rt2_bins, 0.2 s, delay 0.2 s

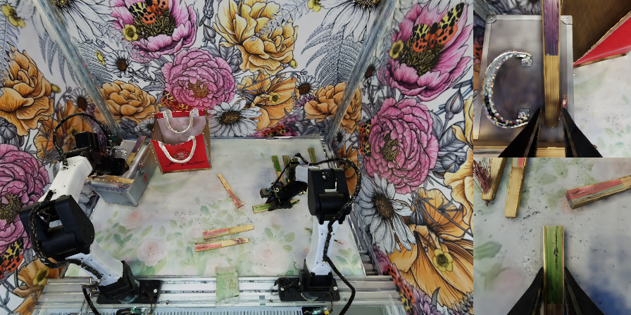R 319 -206 14, -13 60 -79, 98 20 -1, 28. L 412 398 177, 53 -9 -84, -15 -99 1, 30. Camera -134 -59 878, 65 -1 -76, -1 -100 0

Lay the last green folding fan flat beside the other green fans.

0 144 123 146 128 128 111 190 124 125 153 129 127 129 172
